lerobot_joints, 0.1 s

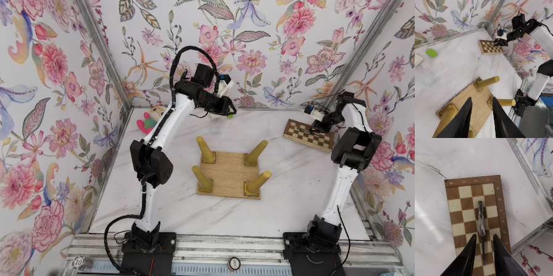R joints -23 143 132 -67 -22 -77, 516 -451 77, 34 27 -90, 81 -57 13, 29. L joints -26 120 132 -62 34 -4, 418 -8 299, 24 -73 -64, -63 -62 47, 34. Camera -148 75 858, 61 1 -79, 0 -100 -1
{"right_j1.pos": -22.6, "right_j2.pos": 143.2, "right_j3.pos": 132.4, "right_j4.pos": -66.9, "right_j5.pos": -21.7, "right_j6.pos": -77.3, "right_grip.pos": 31, "left_j1.pos": -26.1, "left_j2.pos": 120.1, "left_j3.pos": 131.8, "left_j4.pos": -62.2, "left_j5.pos": 33.7, "left_j6.pos": -4.2, "left_grip.pos": 36}

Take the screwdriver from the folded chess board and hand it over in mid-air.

{"right_j1.pos": -22.8, "right_j2.pos": 146.9, "right_j3.pos": 135.2, "right_j4.pos": -68.5, "right_j5.pos": -22.1, "right_j6.pos": -77.3, "right_grip.pos": 29, "left_j1.pos": -26.1, "left_j2.pos": 120.1, "left_j3.pos": 131.8, "left_j4.pos": -62.2, "left_j5.pos": 33.7, "left_j6.pos": -4.2, "left_grip.pos": 36}
